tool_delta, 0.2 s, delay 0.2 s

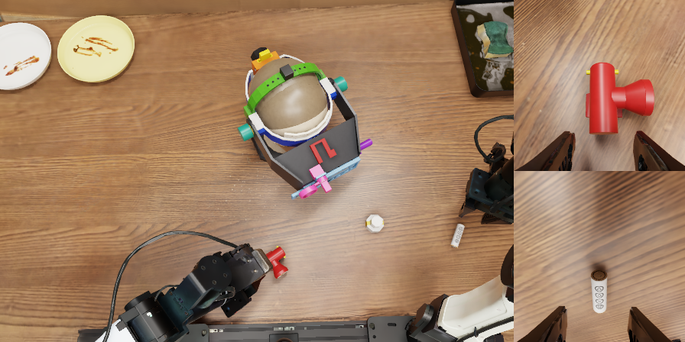R 398 829 193, -11 97 -23, 90 0 -44, 39. L -30 833 91, 60 69 41, 56 0 -83, 38. Camera 888, -3 94 33, 100 3 0

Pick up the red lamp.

R500500500500500500499 L495500517501497500499
